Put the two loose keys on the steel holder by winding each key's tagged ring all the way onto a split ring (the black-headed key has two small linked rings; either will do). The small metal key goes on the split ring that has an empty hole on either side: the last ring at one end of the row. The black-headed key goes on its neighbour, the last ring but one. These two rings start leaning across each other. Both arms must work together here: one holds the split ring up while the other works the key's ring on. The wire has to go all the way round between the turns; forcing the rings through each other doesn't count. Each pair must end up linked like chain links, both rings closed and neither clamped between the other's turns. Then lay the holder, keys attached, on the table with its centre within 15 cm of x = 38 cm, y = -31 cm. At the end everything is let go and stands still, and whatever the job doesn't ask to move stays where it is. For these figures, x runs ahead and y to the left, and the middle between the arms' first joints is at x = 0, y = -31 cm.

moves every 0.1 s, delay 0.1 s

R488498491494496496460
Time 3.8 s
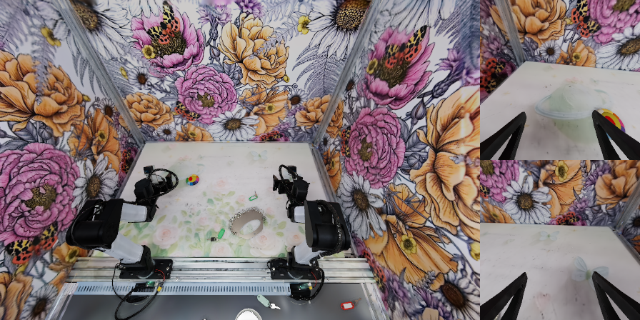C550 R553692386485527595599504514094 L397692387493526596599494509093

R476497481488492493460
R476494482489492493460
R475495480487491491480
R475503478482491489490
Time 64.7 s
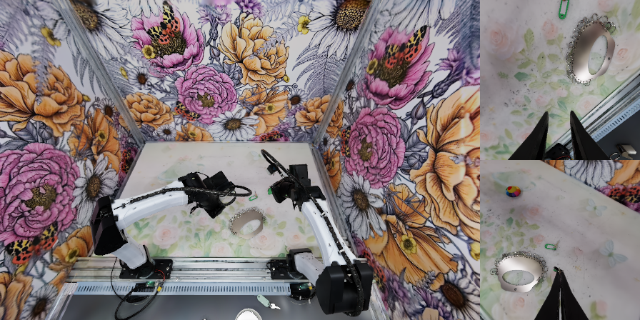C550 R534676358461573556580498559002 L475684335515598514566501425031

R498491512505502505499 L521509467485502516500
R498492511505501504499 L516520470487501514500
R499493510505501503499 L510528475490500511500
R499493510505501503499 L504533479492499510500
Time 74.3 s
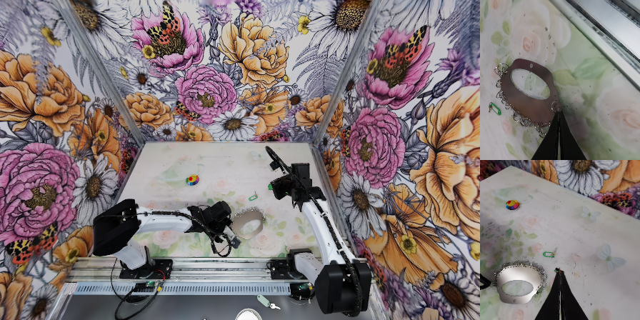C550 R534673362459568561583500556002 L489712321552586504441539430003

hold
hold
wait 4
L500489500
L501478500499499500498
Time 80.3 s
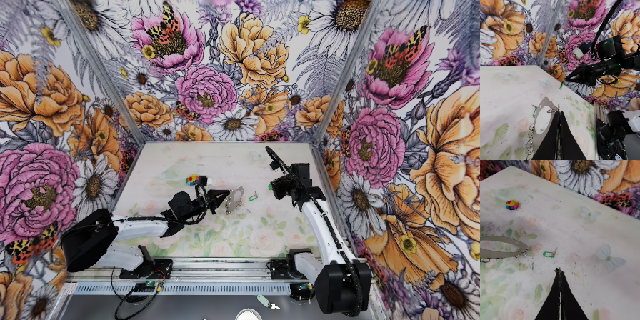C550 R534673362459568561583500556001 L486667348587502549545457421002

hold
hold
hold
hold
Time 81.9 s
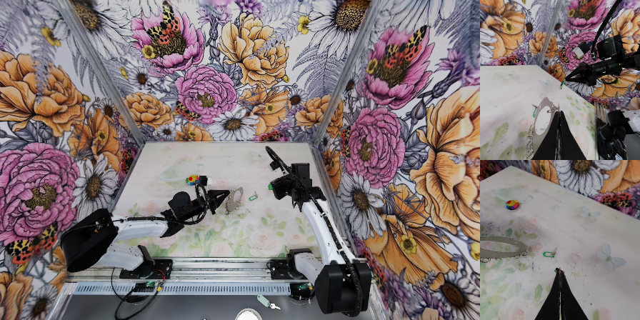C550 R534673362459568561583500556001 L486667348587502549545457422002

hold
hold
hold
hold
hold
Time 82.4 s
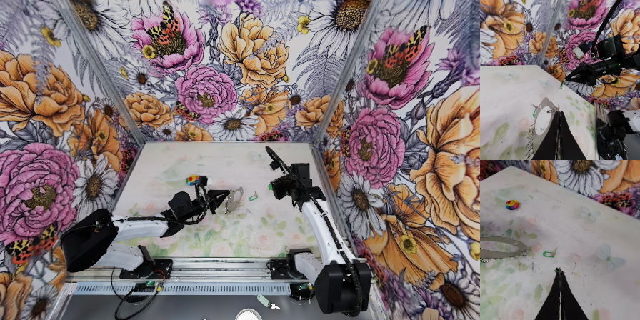C550 R534673362459568561583500556001 L486667348587502549545457422002

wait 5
R489495494
R478490489499501499499
R471485485498502499499
R473481485498505499499
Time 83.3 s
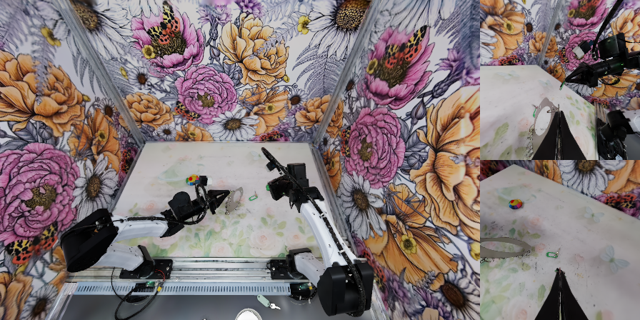C550 R529672360458568559581500558001 L486667348587502549545457422002

R478481486498509499499
R479484485497510499499
R479486484496510498499
R479485485496511498499
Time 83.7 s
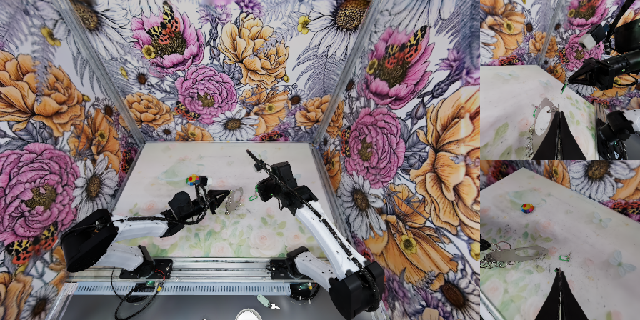C550 R517666355458569559581499559001 L486667348587502549545457422002

R479485487497511498499
R480489489496511498499
R491496494496511498499
R493499497497510498499
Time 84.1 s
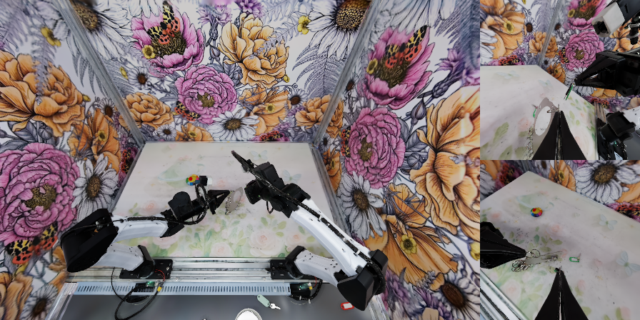C550 R506660350459570558582500558001 L486667348587502549545457422002

R492500498498509498499
R490499499499507498499
R488498500499506498499
R492499502500506499499
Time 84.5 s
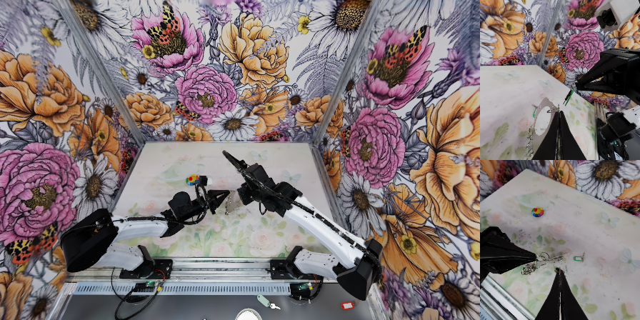C550 R501660348462572558584500554001 L486667348587502549545457422002

R494499503500505499499
R496500502500505499499
R495499503501504499499
R495499503501504499499
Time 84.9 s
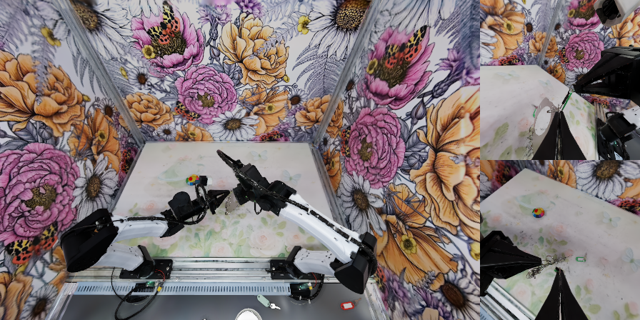C550 R497660348463572558585500553001 L486667348587502549545457422002

R495499503501503499499
R496499503501503499499
R498498503501503500499
R500498503501503500499
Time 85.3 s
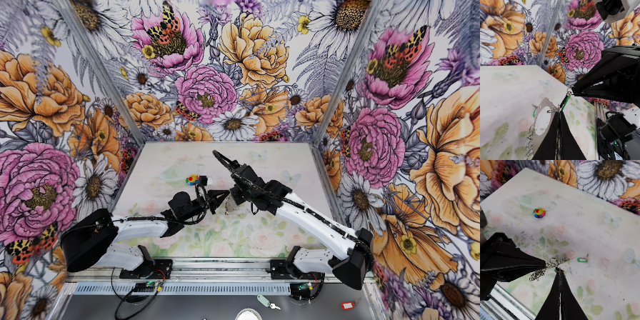C550 R495660348464573558585500553001 L486667348587502549545457422002

R502498503501503500499
R502498503501503500499
R502498503502503499499
R502498503502503499499
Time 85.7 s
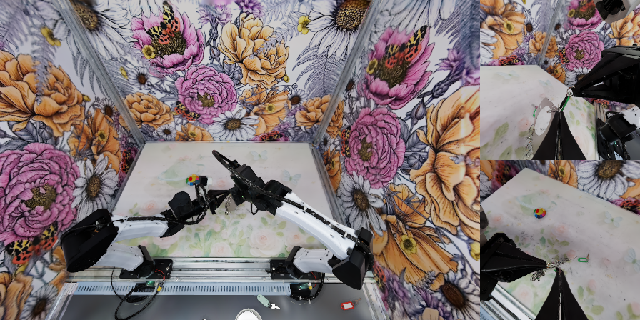C550 R495660348464573558585500552001 L486667348587502549545457422002

R501498503
R501499502
hold
hold
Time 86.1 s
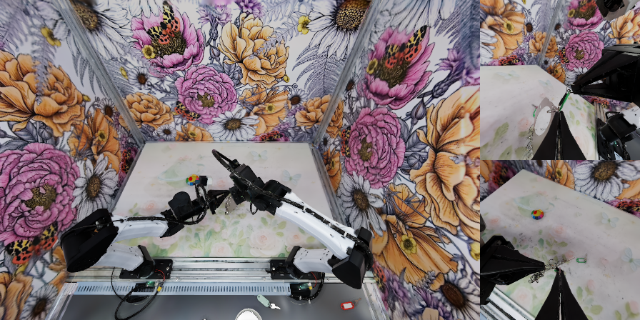C550 R495659349466572560586499550001 L486667348587502549545457422002

hold
hold
R514500496 L496505498500500501499
R529500492 L492509497499501502499
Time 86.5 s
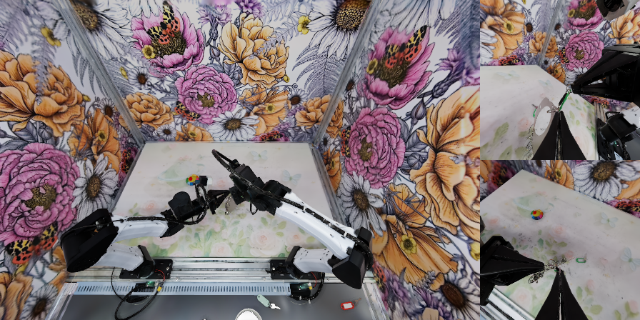C550 R496659349466572561587498550001 L486667348587502549545457422002

R532501489 L491511496
R538509485495499498499 L489519496498502506499
R537518483491499496499 L488526496497504509499
R530523485490498494499 L490525497496504508499
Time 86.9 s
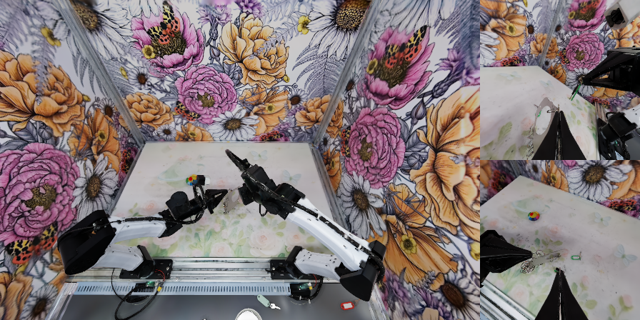C550 R505657347466570563588500547001 L483667348587502549546458421002

R529531481486498492499 L490526497496504509499
R529535480483499492499 L490527497495505510499
R526534481484499492499 L490525497495505510499
R529536479482500492499 L489523500495505510499
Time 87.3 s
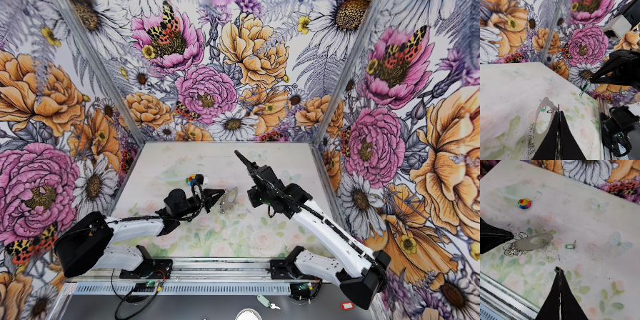C550 R514663345472578556590500544001 L479670350587508548547460421002

R530536477481500492499 L489522501495506510499
R527533479483500493499 L491519501495505509499
R528535477481500492499 L491515503495506508499
R529537476480499492499 L490514503495507509499
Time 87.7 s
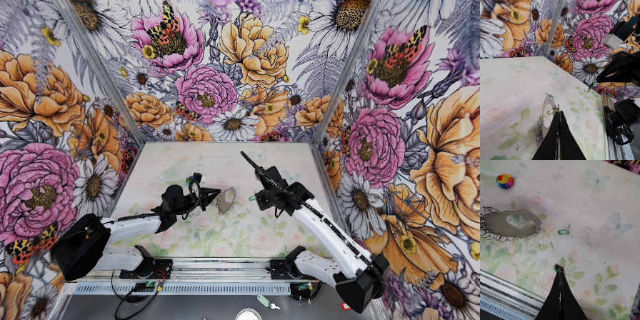C550 R522670342481587545592500540001 L475673353587515546549461422002

R524531479483499494499 L492514502495506508499
R525534478481499493499 L492517501495506508499
R526535476480499493499 L492519500495506508499
R524533478481500494499 L492519501494505508499
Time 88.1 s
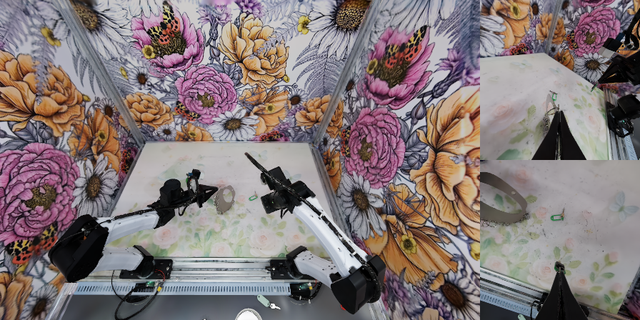C550 R530677339488593534593499537001 L472674356587520544549463421002

R525536476480500494499 L491522502494505509499
R524538476480499494499 L491524503493506509499
R520533479483499495499 L492523502493506508499
R512538482487498497499 L492526502492506508499
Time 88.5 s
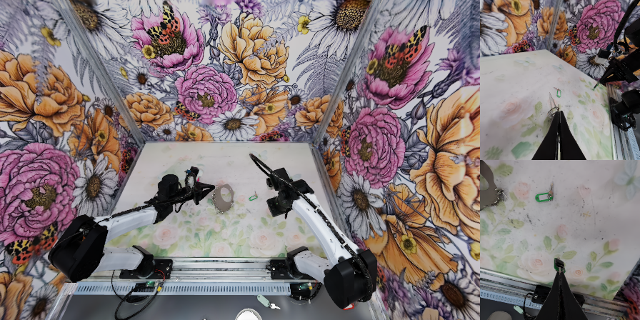C550 R538686336496598520594498533001 L468675359587525543549466420002

R505541487491497499499 L492528501492506509499
R502538489493498500499 L493528500492505508499
R499528497495498501499 L492532500491505509499
R496517505497498502499 L491535500490506510499
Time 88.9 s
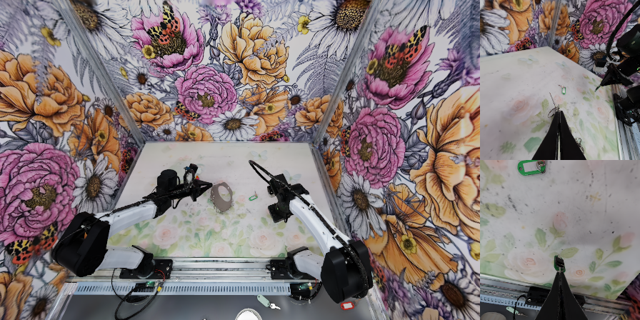C550 R541697333499599512594497533001 L465676362586530541549469419002

R494515509498498502499 L489539501488506511499
R494517508497498502499 L488541501488506512499
R494517507497499502499 L489542498488507512499
R494518506497499502499 L490541497488507511499
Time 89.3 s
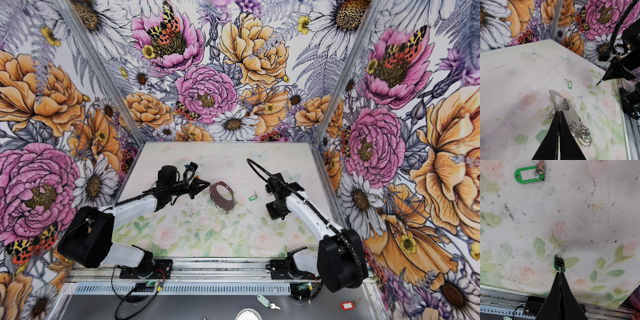C550 R539700338499599513594497534001 L461681367584538539550471419002

R495520504497499502499 L490540496489507511499
R495521502496499502499 L491539496489507511499
R496522499496498502499 L492539495489508511499
R496523498495498502499 L492539495489508511499
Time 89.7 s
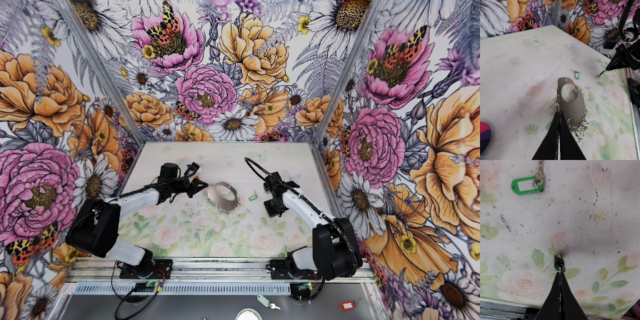C550 R538704343498599514594497534001 L458689370581548534551473418002

R497525495495498502499 L493540493489507511499
R497526495495499501499 L493541492488507511499
R498520492496499502499 L495534490489505508499
R499513491496499502499 L494533491489504509499
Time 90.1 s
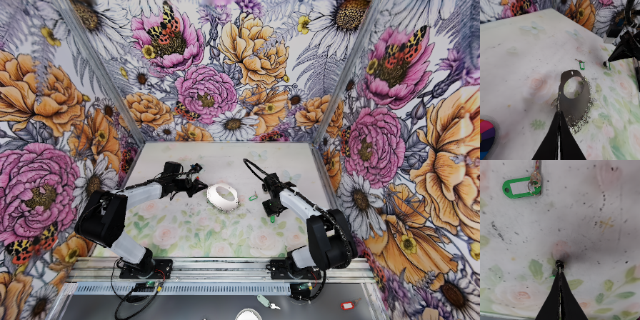C550 R537710345498599513594497534001 L456695372578556528549475416002

R500508490496499502499 L494531490490504509499
R500507488495499501499 L495531492490504509499
R500507487495499501499 L496529490490503507499
R500507487494499501499 L496528489490502506499
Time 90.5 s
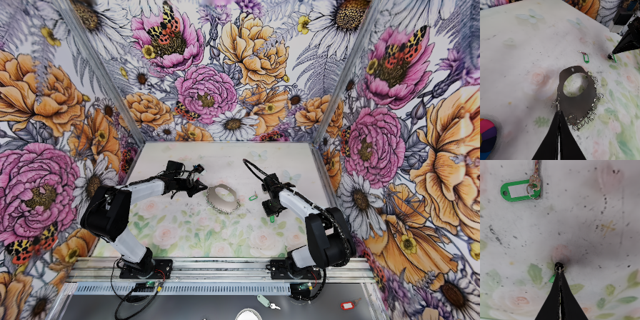C550 R537711346498599514594497534001 L455699373574562525548477415002

R500507488495499501499 L496527488490502505499
R500505490496499501499 L497526489491502505499
R501504492497499500499 L497526489491502504499
R501501496 L497526489491501504499
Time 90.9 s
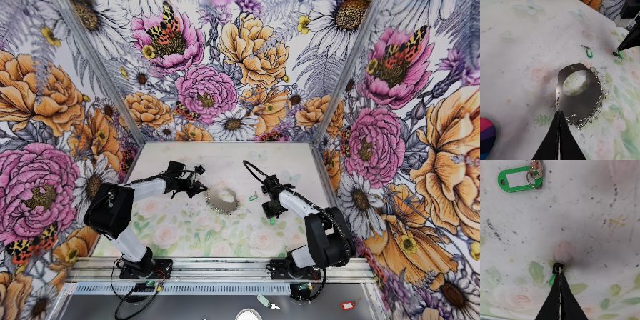C550 R536713343497599511594499534001 L455702373572565523547478415002

L497524489491501504499
L498521489491501503499
L498518489491501502499
L499517489491501502499
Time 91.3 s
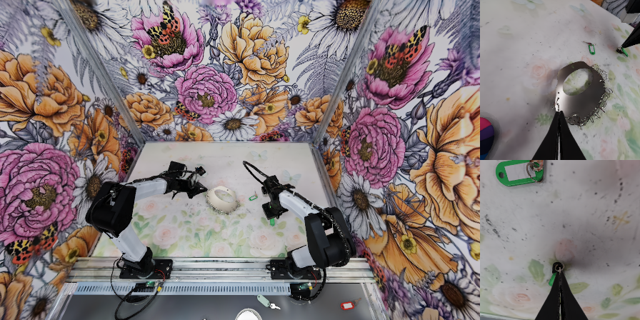C550 R536713342497599510594500535001 L454704373571566523548478415002

L499517489491501502499
L498517488491501502499
L498515488492501502499
L499510491494501501499
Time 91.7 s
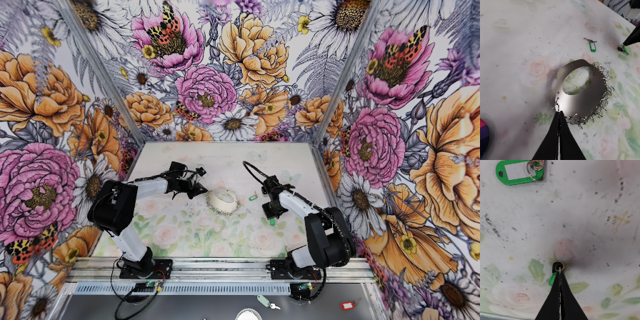C550 R536713342497599510594500535001 L454707372571568520548475416002

L500505494497500500499
L501503496
L501501498
L501501498
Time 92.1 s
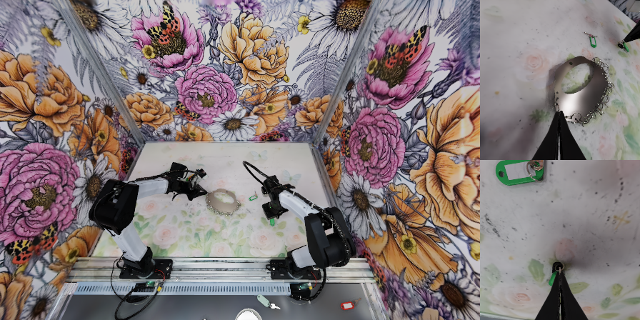C550 R536713342497599510594500535001 L454708371570569518548473416002

L501501498
L501501498
hold
hold
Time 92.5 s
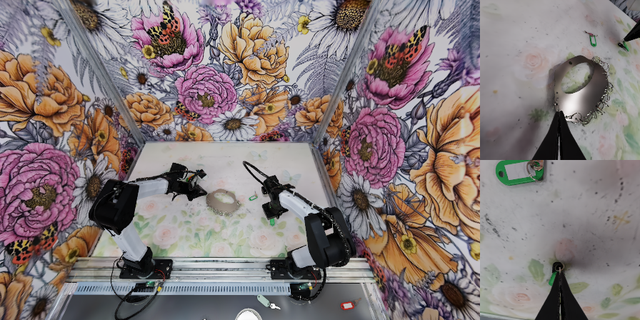C550 R536713342497599510594500535001 L453709370570570517548473416002

L501498501
L501498501
hold
hold
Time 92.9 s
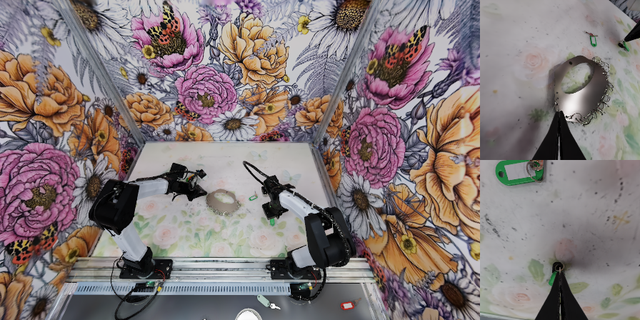C550 R536713343497599510594500535001 L454709370570569518548473417002

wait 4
R500501500 L501501498
R500502500 L502503496
R500502500 L503505495
R500503499 L503506494
R500503499 L504505495
R500503499 L504505495
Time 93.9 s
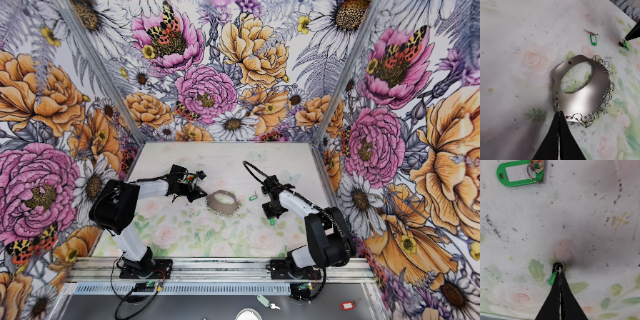C550 R536713343497599510594500535001 L454711369570569518548472417002

R500503499 L503505497
R500503499 L503505498
R500503499499500500514 L502505499
R500503498499500500507 L501505499
